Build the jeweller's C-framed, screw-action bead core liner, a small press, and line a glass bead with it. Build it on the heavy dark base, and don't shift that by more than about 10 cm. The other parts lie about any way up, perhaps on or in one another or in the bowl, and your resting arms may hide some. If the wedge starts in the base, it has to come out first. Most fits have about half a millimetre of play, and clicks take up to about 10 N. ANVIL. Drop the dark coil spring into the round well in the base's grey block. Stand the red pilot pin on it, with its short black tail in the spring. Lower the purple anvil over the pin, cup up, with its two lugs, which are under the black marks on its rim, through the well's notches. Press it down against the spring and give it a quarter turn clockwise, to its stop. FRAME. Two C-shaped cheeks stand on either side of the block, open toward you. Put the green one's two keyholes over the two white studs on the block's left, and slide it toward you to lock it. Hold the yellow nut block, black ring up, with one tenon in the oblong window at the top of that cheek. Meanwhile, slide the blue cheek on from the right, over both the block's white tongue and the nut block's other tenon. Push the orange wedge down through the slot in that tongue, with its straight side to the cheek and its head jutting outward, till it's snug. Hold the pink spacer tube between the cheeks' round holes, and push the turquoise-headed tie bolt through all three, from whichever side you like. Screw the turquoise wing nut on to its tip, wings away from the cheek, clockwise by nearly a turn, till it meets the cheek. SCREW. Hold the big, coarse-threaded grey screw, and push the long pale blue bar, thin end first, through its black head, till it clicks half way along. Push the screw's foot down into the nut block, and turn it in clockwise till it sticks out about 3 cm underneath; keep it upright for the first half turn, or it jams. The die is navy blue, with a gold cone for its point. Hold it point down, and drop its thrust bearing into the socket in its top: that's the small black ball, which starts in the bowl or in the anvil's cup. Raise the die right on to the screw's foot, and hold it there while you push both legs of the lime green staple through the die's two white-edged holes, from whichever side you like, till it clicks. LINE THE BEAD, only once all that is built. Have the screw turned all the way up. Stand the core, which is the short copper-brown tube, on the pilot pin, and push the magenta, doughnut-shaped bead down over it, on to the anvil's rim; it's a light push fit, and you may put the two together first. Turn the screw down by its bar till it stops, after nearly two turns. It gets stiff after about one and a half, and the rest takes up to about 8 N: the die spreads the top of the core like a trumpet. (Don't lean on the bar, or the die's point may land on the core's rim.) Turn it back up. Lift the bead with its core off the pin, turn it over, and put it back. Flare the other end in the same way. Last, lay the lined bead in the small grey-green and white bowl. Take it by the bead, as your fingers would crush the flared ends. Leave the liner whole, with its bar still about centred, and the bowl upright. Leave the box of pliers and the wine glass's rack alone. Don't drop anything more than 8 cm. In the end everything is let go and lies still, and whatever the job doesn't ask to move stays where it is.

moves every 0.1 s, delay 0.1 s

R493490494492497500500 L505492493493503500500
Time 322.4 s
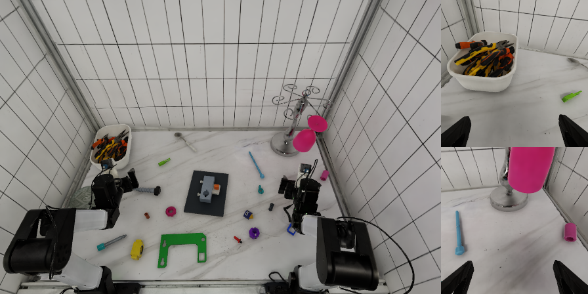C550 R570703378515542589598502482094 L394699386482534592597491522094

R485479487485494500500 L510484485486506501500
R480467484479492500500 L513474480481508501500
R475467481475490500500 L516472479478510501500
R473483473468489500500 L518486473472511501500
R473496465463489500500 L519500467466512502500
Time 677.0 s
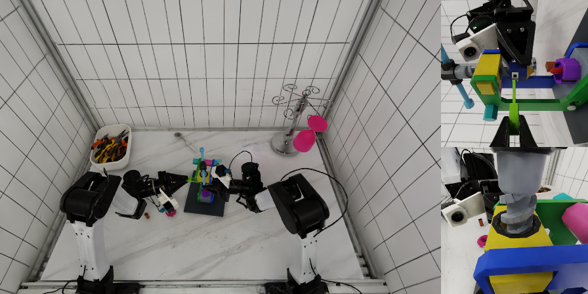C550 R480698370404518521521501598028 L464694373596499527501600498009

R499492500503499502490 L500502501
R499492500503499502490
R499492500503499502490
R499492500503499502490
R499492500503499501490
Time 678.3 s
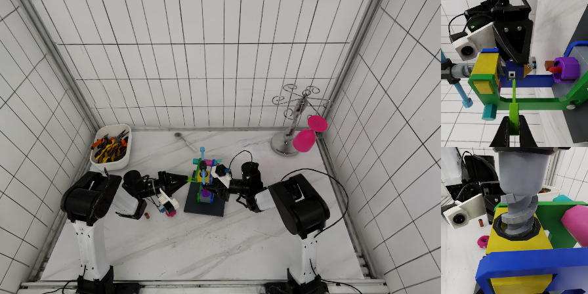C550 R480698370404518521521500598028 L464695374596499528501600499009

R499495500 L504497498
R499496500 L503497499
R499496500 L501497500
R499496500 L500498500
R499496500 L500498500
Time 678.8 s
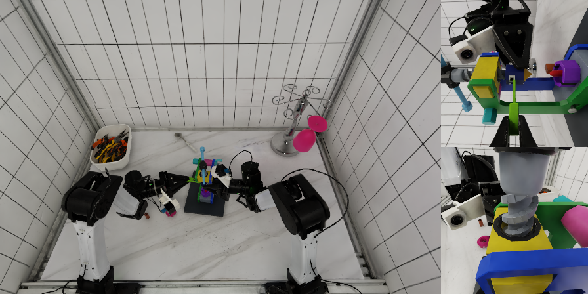C550 R480698370404518521521500598028 L465694373596499527501600499009

R500496500 L500498500
R500496501 L500498500
R500496501 L500498500
R499496500 L500498500
R499496500 L500498500
R499496500 L500498500
R500496501 L500498500
R500497500 L500498500
R500496500
R499497500
R499497500
R500497501
R500497501
R500497501
R499497500
R499497500
R500497500
R500499501 L500500500
R500502501 L500499500
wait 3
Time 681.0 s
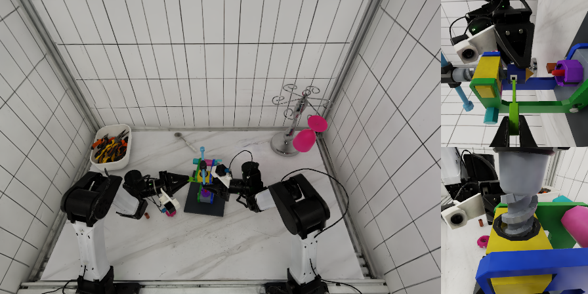C550 R480698370404518521521500598028 L465694373596499527501600499009

hold
hold
hold
hold
hold
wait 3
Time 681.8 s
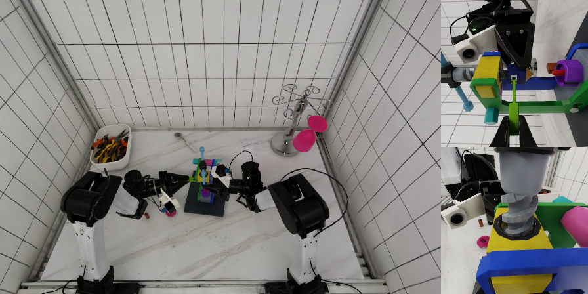C550 R480698370404518521521499598028 L465694373596499527501600499009

hold
hold
R500502500 L502500499501499500491
R500503499499500499490 L505500498502497500491
R500503499 L507500496502496500491
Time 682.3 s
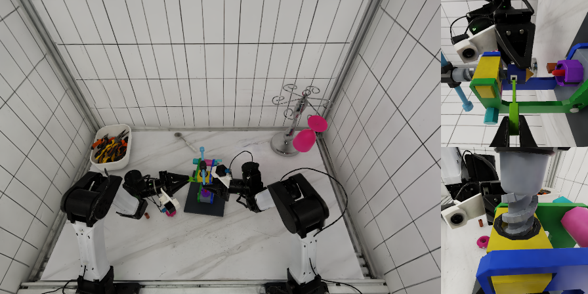C550 R480698370404517520520498598028 L465694373596499527501600500009

R500503499 L508501495502495500491
R500503499 L504501497502496500491
R500503499 L504501498502497500491
R500503499 L504501498
R500503499 L505501497
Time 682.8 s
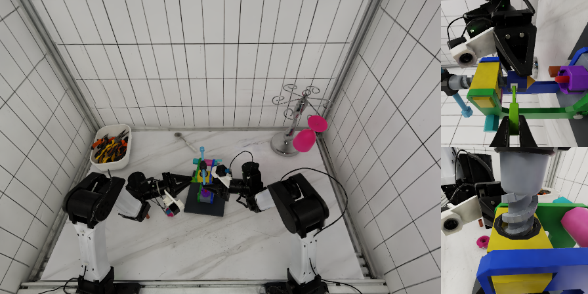C550 R480698370404517520520498598028 L468694372595499530501600501009

R500503499 L506501497
R500503499 L506501497
R500503499 L507501497
R500503499 L508501497
R500503499 L508501497
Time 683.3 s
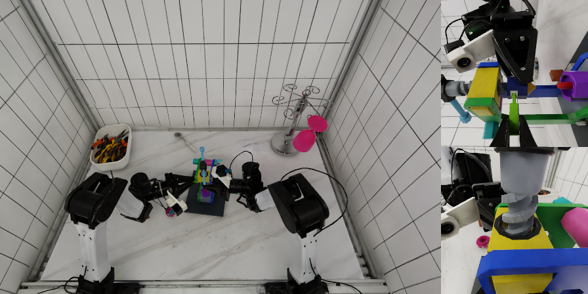C550 R480698370404517521520498598028 L471694372595499531501600502009

R500503499 L507501497
R500503499 L505501498
R500503499 L503501498
R500503499 L502501498
R500503499 L502501498
R500503499 L502501498
R500503499 L502501498
R500503499 L502501498
R500503499 L502501498
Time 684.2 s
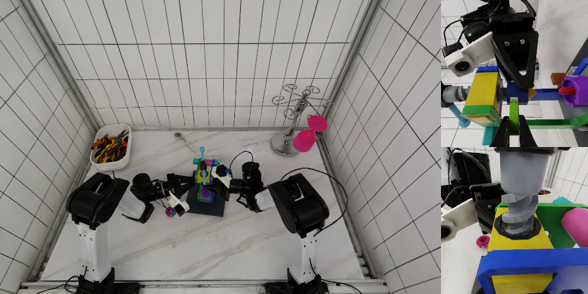C550 R480698370404517520520498598028 L472694371595499531501600502009

R500503499 L502501499
R500502500 L501501499
R500503500
R500502500 L501501499
R500502500 L505501494500503500491
R500502500 L508501491500505500491
R500502500 L509500488500507500491
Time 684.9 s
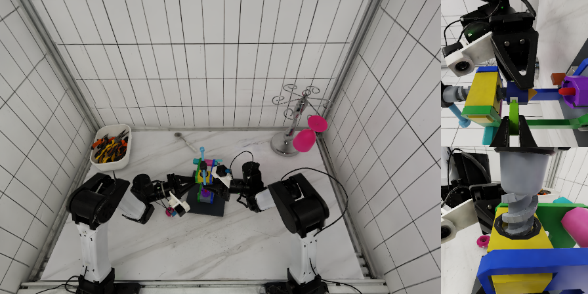C550 R480698370404517520520498598028 L473694371595498532501600502009

R499502500 L510500486500508500491
R499502500 L512500484500509500491
R499502500 L514500483500510500491
R499503500 L515500481500511500491
R499502500 L516500480500512500491
R499502500 L517500478500513500491
R499502500 L516500479500512500491
R499502500 L516500479500512500491
R499502500 L515500479500512500491
R499502500 L515500479500513500491
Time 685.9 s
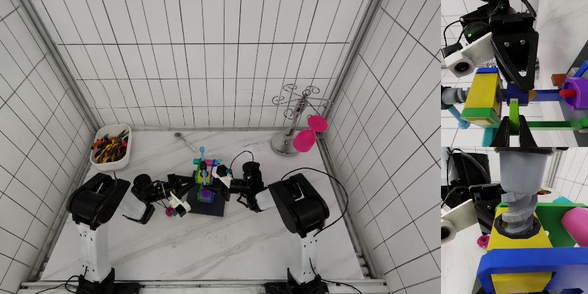C550 R480698370403517520520498598028 L473694371595498532501600502009

R499502500 L515500479500513500491
R499502500 L515500479500513500491
R499502500 L515500479500513500491
R499502500 L515500479500513500491
R499503500 L507501490500506500491
R500504500500500500490 L498501500500500500491
R500504500500500500519 L499501500500500500517
R500504500500500500519 L500501499500501500517
R500503500500500500516 L500502498500501500514
R502510501497502498500 L496502501
R502510501497502498500 L494502502
R502510501497502498500 L494502502
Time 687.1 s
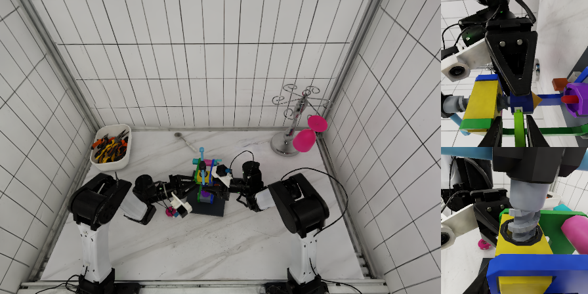C550 R480696370403515518518496598045 L475693370595498531501600503025

R502510501497502498500 L496503500
R502509501497502498500 L497503500
R516509497497502498500 L483504495
R530509492498502498500 L470504491
R540505483497502498500 L468506487493499501500
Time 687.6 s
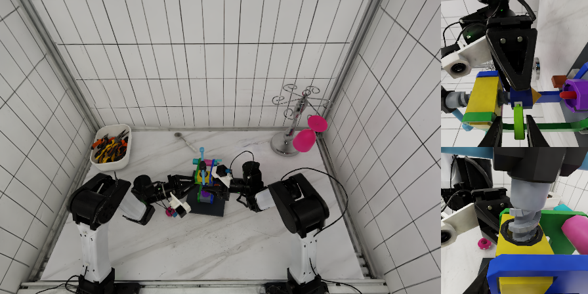C550 R480696370403515518518495598045 L472694370595498533501600502025

R544499478496501498500 L474502486489498500500
R534498477495499499500 L485497487490499500500
R527496472493498498460 L491498491487498500500
R525497467490498497460 L492504494484497500500
R526493463489499497476 L493507494481495500500
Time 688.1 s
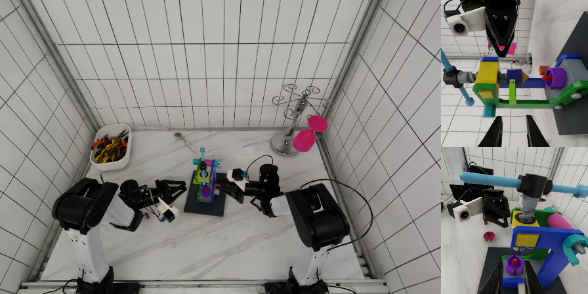C550 R493690364403513521520489597012 L462695366593503537500600492025

R520499471489500497500 L494507497484496500500
R520503471486501496500 L494508499484494500540
R521505470483502495500 L494508500483493500540
R525500466482502494500 L493509498481492501526
R519504472483501495500 L495506499485494500506
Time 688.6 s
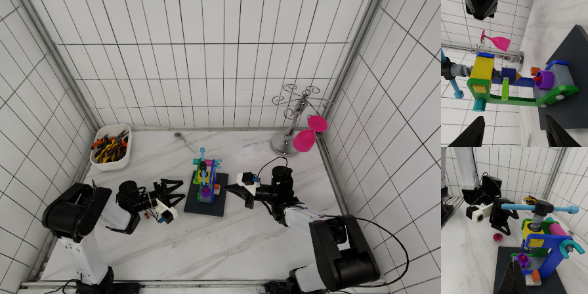C550 R501679354404514523521486597000 L460697364591510541500597476065

R518508475478505490500 L494508498482493501500
R518507478473510486500 L493513497477492501500
R517502484473514482500 L491514494473490501500
R515503489473517480500 L490514494472489501500
R512518494469518479500 L490518493470488501500
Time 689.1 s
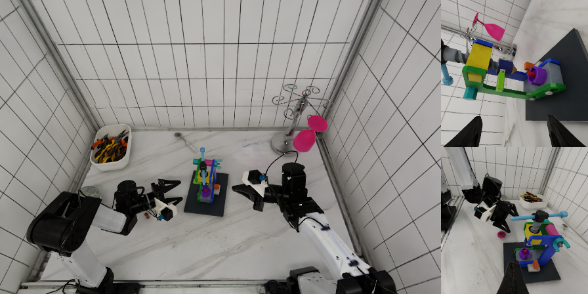C550 R506667348408524530528489595000 L458699364587519546502591458069

R510527495466519478500 L490520492469488502500
R509526497468520477500 L490521491468488502500
R509524500469520477500 L490521490468488502500
R510525503470521477500 L490520491468488501500
R511526504471522476500 L491517492469489501500
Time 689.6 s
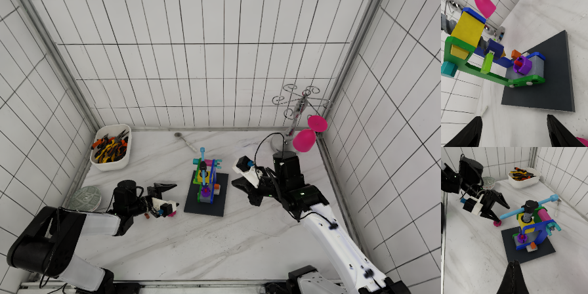C550 R505663350422549539544500590000 L453704361579536549509573432069

R511525503472522476500 L491514493470489501500
R511523503473522476500 L492511493471489501500
R511522505473522476500 L492511491471488501500
R511522506474522475500 L492511490471488502500
R509521508474522475500 L491511490471488502500
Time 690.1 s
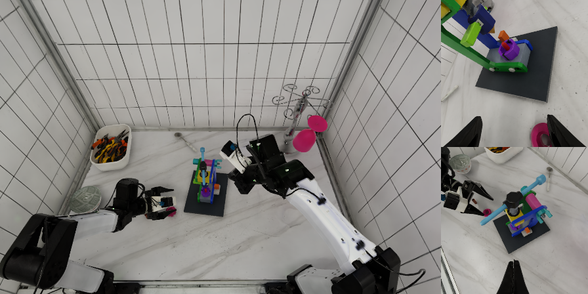C550 R502662356444573540562505578000 L450709359572553544518546413069

R508520508475522475500 L491510491472489501500
R505519513476520476500 L491509490474489501500
R502519516478518477500 L492509490475490501500
R504520512480516480500 L492508491478491501500
R503521511482512483500 L493507492480492501500
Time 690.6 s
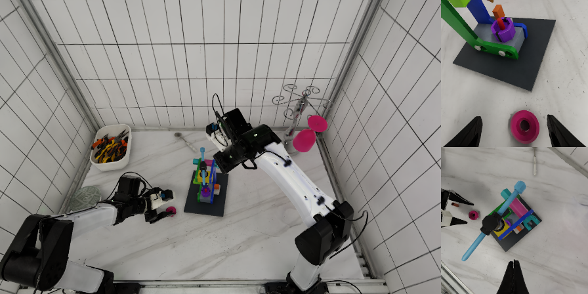C550 R495660368467587536577503564000 L447712356566566535529520406069

R501520510484509486500 L493508492480492501500
R496518516487507488500 L493508492480492501500
R501521506487505490500 L495505495484494501500
R503528502487504490500 L497502496489496501500
R505532498487504490500 L499500497493498500500
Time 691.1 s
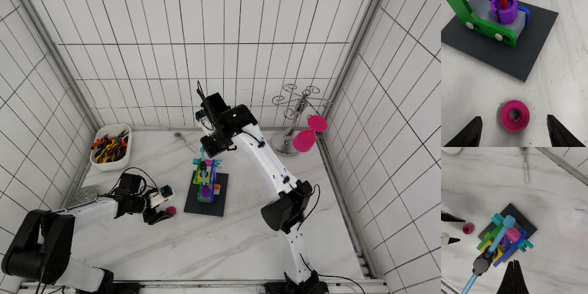C550 R488660381474590534581501559000 L445715354563573527536503407069

R502530503489503491500 L499499498496499500500
R502531501489503491500 L499499500497499500500
R506534494488503491500
R511534488488503491500
R512532487489503492500
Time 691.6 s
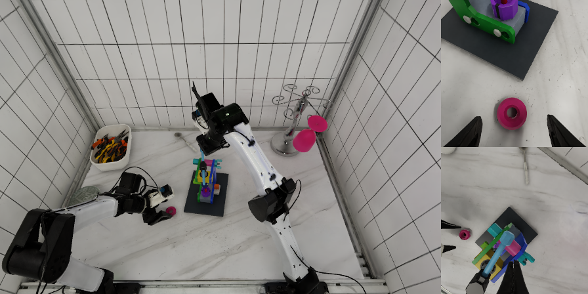C550 R484665385476592532582501558000 L445715353562574525538499407069

R511527489491503493500
R509511493496503496500
R509505493497502498500
R510507490496502497500
R510508489495502496500
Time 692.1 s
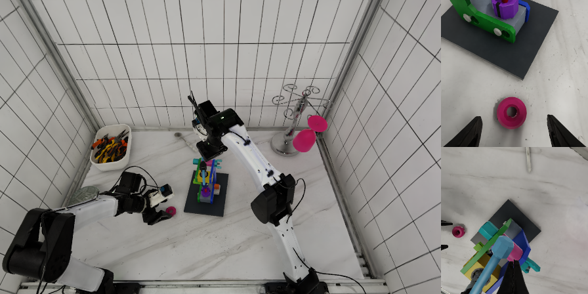C550 R485674385480594527582501558000 L445715353562575524538498407069

R510506490495502496500
R511505489495502496500
R511506488495502496500
R511506488495502496500
R511505488495502496500
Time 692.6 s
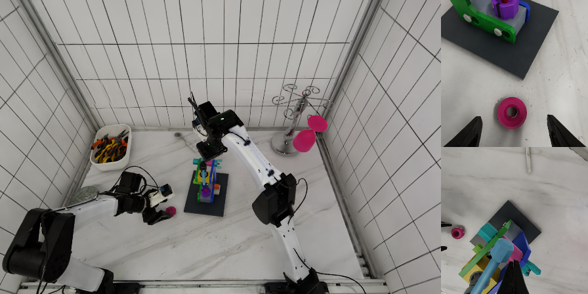C550 R485675385480594528582501558000 L445715353562575524538498407069

R510502489495502496500
R509502491496502497500
R507502493497501497500
R504501496
R503501498
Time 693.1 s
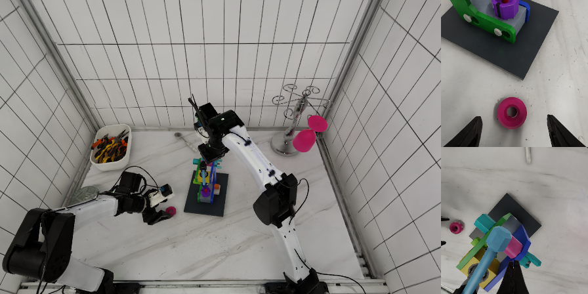C550 R487675383483595525583500556000 L445715353562575524538498407069

hold
hold
hold
hold
hold
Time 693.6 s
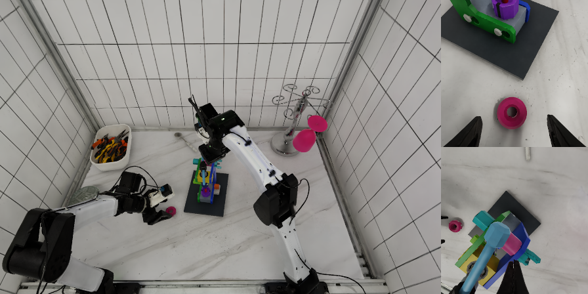C550 R487675382484596524583500556000 L445715353562575524538498407069

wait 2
R486497508505499504500 L502504501500500500495
R473495515510497507500 L503509502500500500495
R459493512511494509500 L503513502
R451491506511492509500 L504515502
R450491495509491508500 L504516501501499500500
R452493489507490507500 L504518499
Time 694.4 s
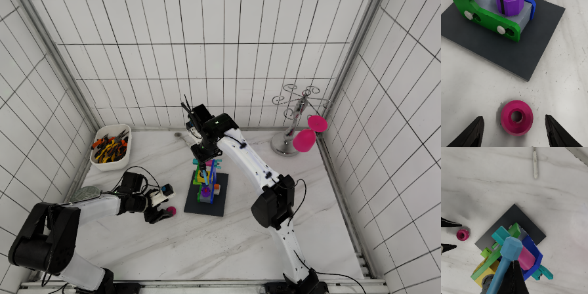C550 R478674383476592531579500561000 L445718355562574525538499408065

R459496479504490504500 L503519498
R465499471500490502500 L503520498
R477503461495491497500 L502515498
R488506455491491494500 L501510496
R505507452488493490500 L500506494
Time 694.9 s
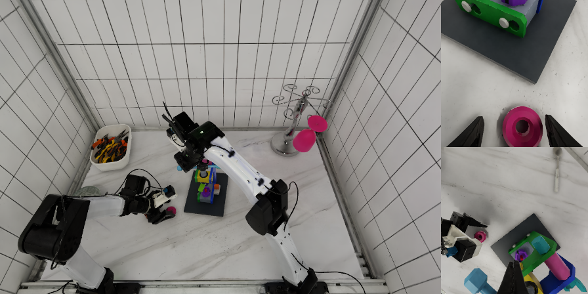C550 R465672374471591531572498570000 L446723357563573526539499408065

R518505453486495488500 L500506493
R531502458487498489500 L500507492
R539501462488500490500 L500507492
R531501473491501494500 L499506493
R531501483492503495500 L498503497
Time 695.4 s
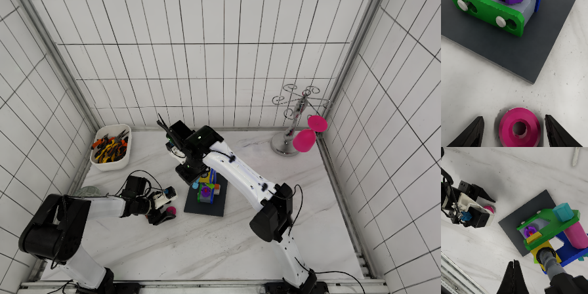C550 R472672360481596520568498573000 L446724356563573526539499408065

R528503492493504496500 L499501499
R529506496494505496500
R523504499495504497500
R520503501496504498500
R516502504497504498500
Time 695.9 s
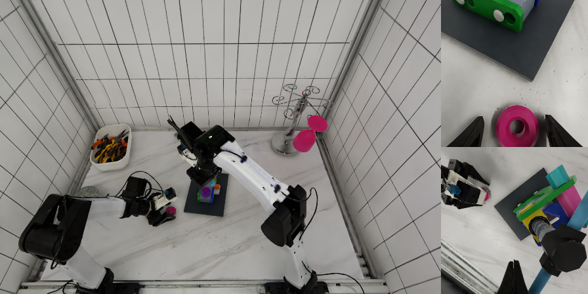C550 R481671357485598516571499571000 L446725355562574526540499408065

R516502505497505499500
R515502505498504499500
R514501504498504499500
R512501504498504499500
R511501505498504500500
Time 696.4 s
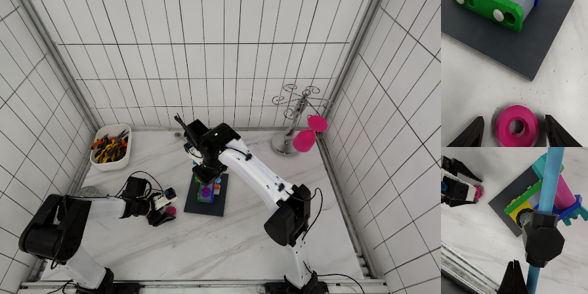C550 R485671358487598515573499568000 L446725355562574525540499408065

R512501505498504500500
R510501504498503500500
R507501502
R505502501
R505502501
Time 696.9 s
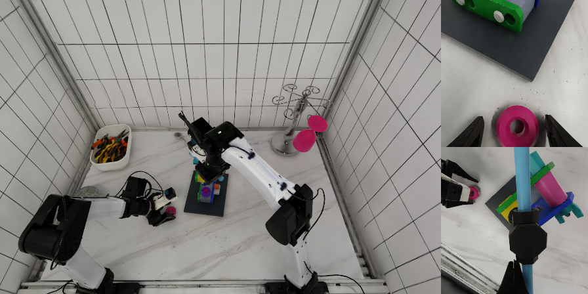C550 R487671359487598516575500566000 L446725355562574526539499408065

R505502501
R505502501
R504502500
R503501500
hold
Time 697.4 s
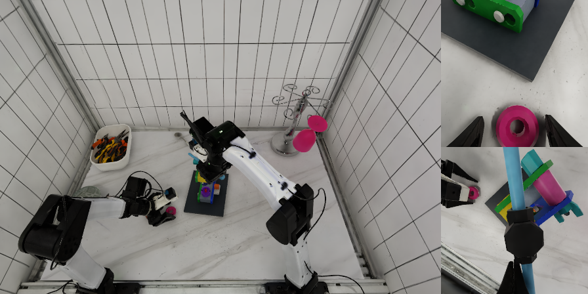C550 R488671360486598515576501565000 L446725355562574526539499408065

hold
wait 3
R492501495500498499500 L500500500500500500460
R484501490500495499500 L500500500500500500460
R476501488501493500500 L500500500500500500460
R469501488502492501500 L500500500500500500460
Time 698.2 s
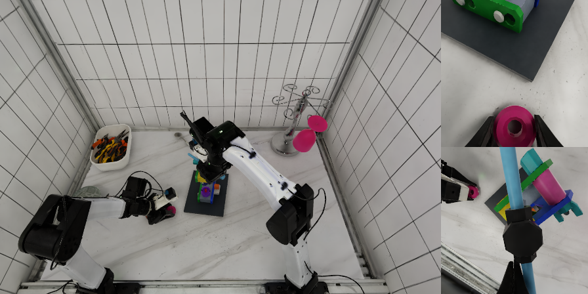C550 R488671359487598514575500566000 L446725355562574526539499408041

R462502492502491502500 L500500500500500500460
R459503498502492502500 L500500500500500500460
R460505505502494503500 L498486500
R462507507502495503500 L496472499
R465507510503496504500 L484468497500498500490
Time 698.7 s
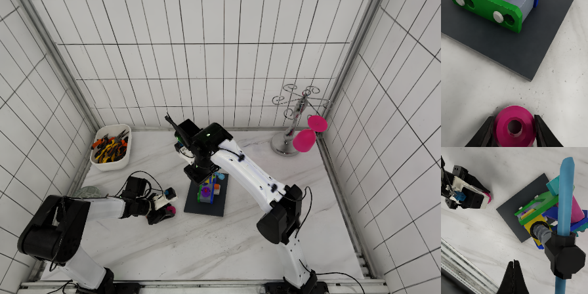C550 R477670358483597517570500572000 L446723355562574526539499408041

R465506513504497505500 L473472496500497500490
R467505517505498507500 L463484491498496500490
R469504519506498508500 L463492487496497500490
R473504516506498507500 L474497486496499499490
R475502516506499507500 L480499485497501499490
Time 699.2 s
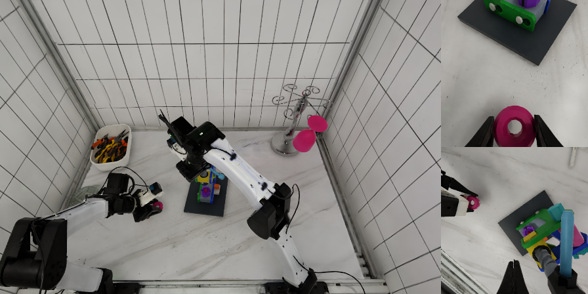C550 R470670363478595521569500572000 L434714355558574533547502412041

R477501516505499507500 L484499486497502498490
R479502517505500506500 L485499488498501498490
R480503515504499506500 L488498490
R482503514504500505500 L491498491
R484503512503500505500 L494499491498502498490
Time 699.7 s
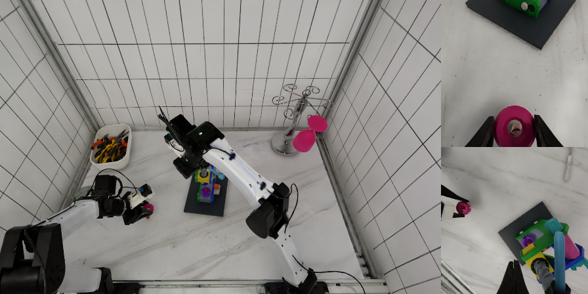C550 R467669367474593526569500572000 L426713352557575533549501413041

R484504509502499504500 L496502493498501498490
R485505508502499503500 L498503494
R485505506501499503500 L498506495
R485506506501499503500 L498507496
R486505505501499503500 L499505498
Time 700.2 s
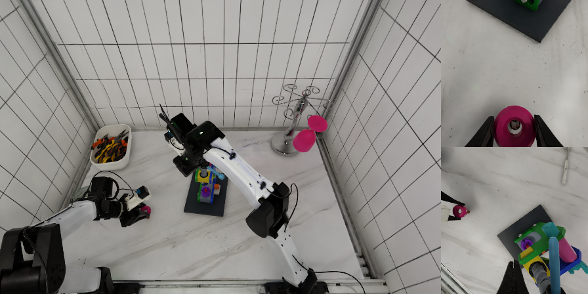C550 R466669368472592527570500572000 L424714350557576532549500413041

R488505503 L500504499500501497490
R491502501 L501503499499501497490
R494500500 L502503499499501497490
R497499500 L502502499499501497490
L502502499499501497490
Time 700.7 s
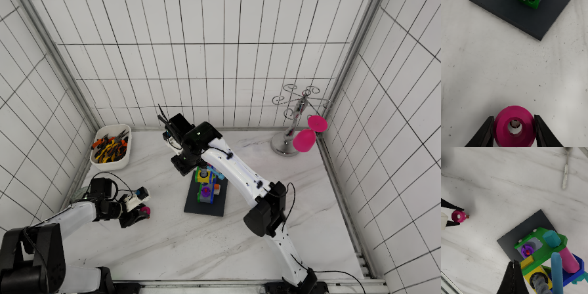C550 R464670371471591529570500571000 L424715350557575533549500413041

L501502499
hold
hold
hold
hold
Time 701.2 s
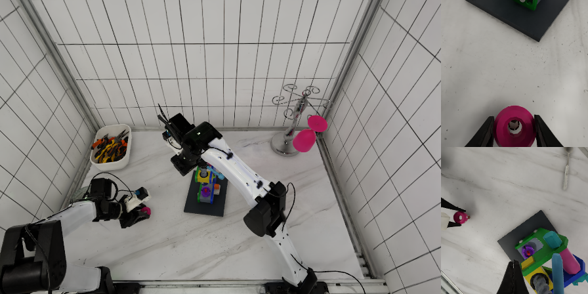C550 R464670371470591528570500572000 L424715350559574532549498413041

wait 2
L499503500
L498505501500499499490
L498507501
L499507500
L500505501
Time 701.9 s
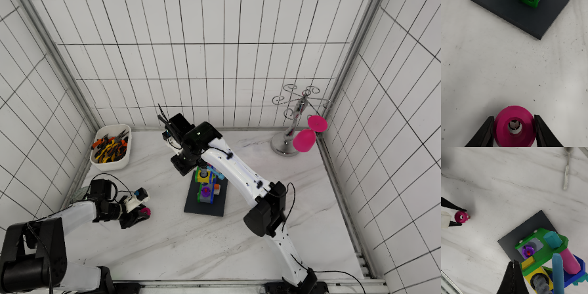C550 R464670371470591528570501572000 L424717350560574532549497413041

L501504501
L500505501
L500506500
L500506500
L499506500500500501490
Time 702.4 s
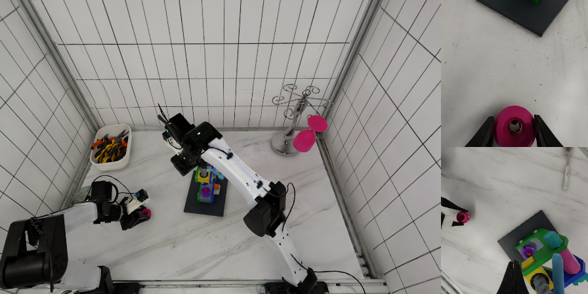C550 R464670371470591528570501572000 L424719350560573532549498413041

L499506500
L499507499
L499507499
L499507499
L499505500
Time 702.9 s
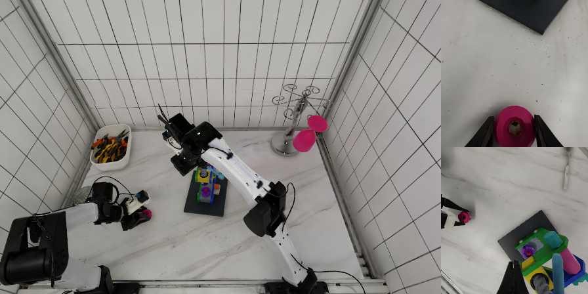C550 R464670371470591528570501572000 L424721350560573532549498413041

L499504500
L499502499
L499502499
L499502499
L499502499
L499502499
L499502499
L499502499
L499502499
L499502499
hold
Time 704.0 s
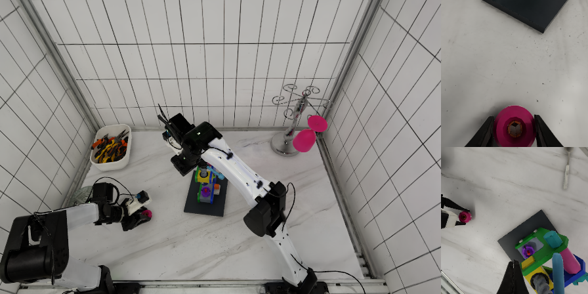C550 R464670370470591528570501572000 L424722350560573532549498413041

hold
hold
hold
hold
hold
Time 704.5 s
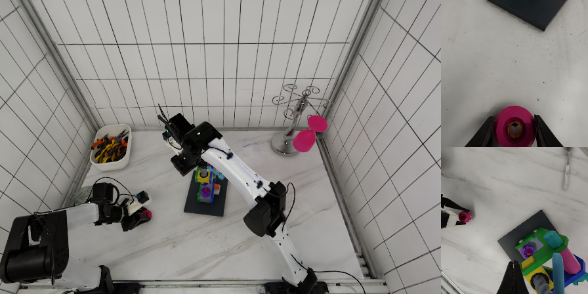C550 R464670370470591528570501572000 L423722350559574532549498413041

L500500500500500500539
L500500500500500500539
L500499500500500500534
hold
hold
hold
